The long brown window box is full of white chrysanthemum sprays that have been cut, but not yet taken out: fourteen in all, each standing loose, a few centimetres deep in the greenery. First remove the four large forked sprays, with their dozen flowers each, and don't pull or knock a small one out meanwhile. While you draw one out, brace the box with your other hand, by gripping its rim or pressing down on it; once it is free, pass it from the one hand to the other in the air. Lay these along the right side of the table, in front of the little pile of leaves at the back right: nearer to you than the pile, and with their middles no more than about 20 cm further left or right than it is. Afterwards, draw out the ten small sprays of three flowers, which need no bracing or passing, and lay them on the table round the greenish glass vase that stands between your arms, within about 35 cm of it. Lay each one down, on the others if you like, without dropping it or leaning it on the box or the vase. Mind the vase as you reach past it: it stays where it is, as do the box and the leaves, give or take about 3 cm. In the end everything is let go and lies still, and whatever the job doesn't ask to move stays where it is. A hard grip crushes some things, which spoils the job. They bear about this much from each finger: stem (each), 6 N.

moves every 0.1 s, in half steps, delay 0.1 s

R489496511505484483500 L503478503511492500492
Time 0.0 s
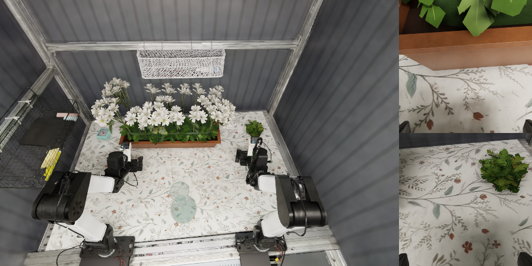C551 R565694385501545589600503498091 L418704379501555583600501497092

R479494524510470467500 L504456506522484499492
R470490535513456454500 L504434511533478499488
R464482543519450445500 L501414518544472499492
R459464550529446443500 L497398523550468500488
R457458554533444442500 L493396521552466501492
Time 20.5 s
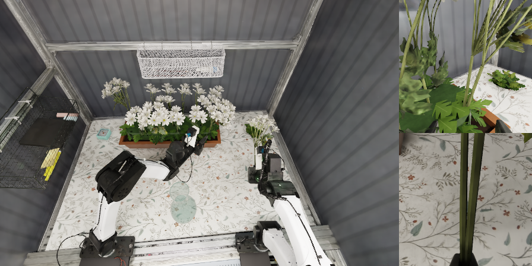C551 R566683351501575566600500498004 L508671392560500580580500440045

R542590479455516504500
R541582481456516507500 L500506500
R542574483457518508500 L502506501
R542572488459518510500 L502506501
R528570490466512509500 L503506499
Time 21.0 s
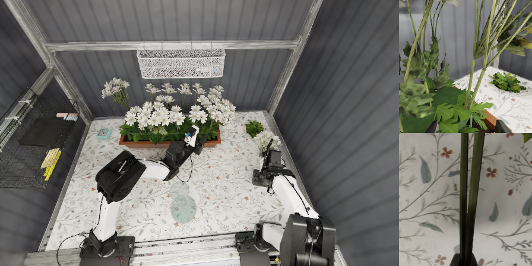C551 R578704347507594534598499482004 L508670393560498580580500440045

R515570489470506509500 L500508500
R503544493482500507500 L501508498
R500520496491500505500 L501508498
L501508498
R497500497 L501506498
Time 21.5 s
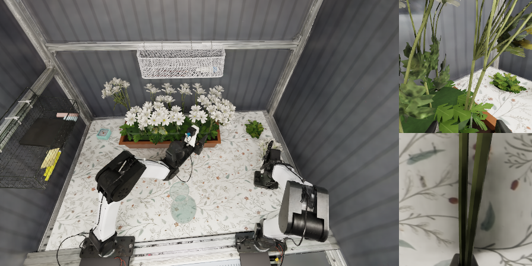C551 R580712347505598521598499479004 L508670393560498580580500440045

R498500495 L500506500
R498500495 L500508500
R497500497 L500506500
R495500496 L500506500
R495500496 L501506498
R498500495 L500506500
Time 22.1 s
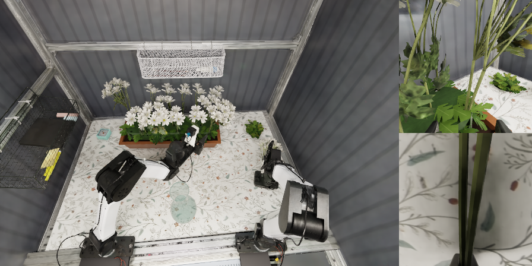C551 R580712347504598521598500479004 L508670393560498580580500440045

R498500495 L500506500
R498500495 L500506500
L500506500
R499500497500500500520 L500506500
R498500499500500500520 L500504500
R500500500500500500511 L500504500
hold
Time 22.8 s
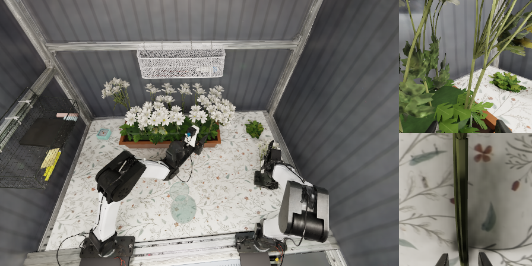C551 R580712347504598521598501479024 L508671393560499580580500440045

hold
hold
R504454491513482495500
R507408483527464492500
R499386491536450487500
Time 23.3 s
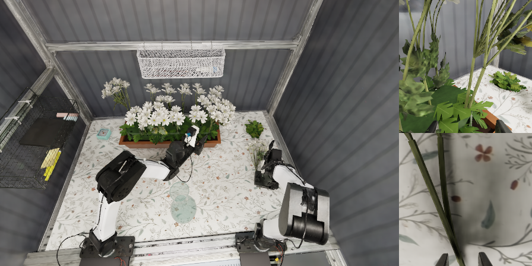C551 R580709346504597525599500483024 L508671393560499580580500440045

R487396499535440485500
R466438524525432482505
R455460548524430480505
R450470572526432474507
R446464590534432471505
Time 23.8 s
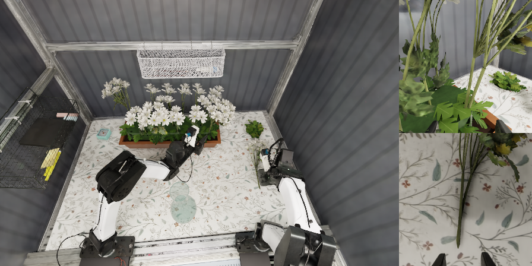C551 R577692349501588547598490517029 L508671393560499580580500440045

R450460602541434470507
R452456608544436469500
R450452611548438469506
R447448612549440467500
R445444613552440466506
